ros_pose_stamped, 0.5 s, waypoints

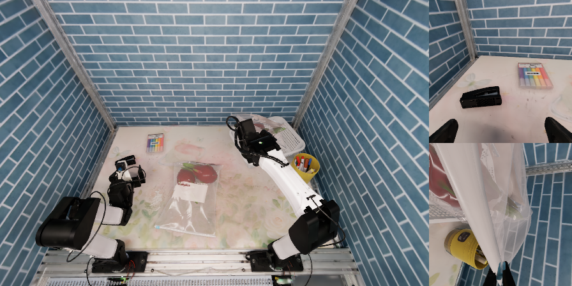R 376 -294 295, 62 -63 -47, 24 -41 88, 7. L 358 333 115, 96 23 -17, 23 -97 -5, 94. Camera -126 -62 889, 64 0 -77, -1 -100 0
right_pose: {position: {x: 0.3763, y: -0.2945, z: 0.2947}, orientation: {x: 0.810, y: 0.278, z: 0.226, w: 0.465}}
right_gripper: {position: 0.0069}
left_pose: {position: {x: 0.3577, y: 0.3332, z: 0.1152}, orientation: {x: -0.760, y: -0.071, z: -0.639, w: 0.092}}
left_gripper: {position: 0.0940}

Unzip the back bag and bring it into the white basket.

right_pose: {position: {x: 0.3743, y: -0.2980, z: 0.2350}, orientation: {x: 0.807, y: 0.263, z: 0.257, w: 0.462}}
right_gripper: {position: 0.0000}
left_pose: {position: {x: 0.3578, y: 0.3333, z: 0.1154}, orientation: {x: -0.760, y: -0.071, z: -0.639, w: 0.092}}
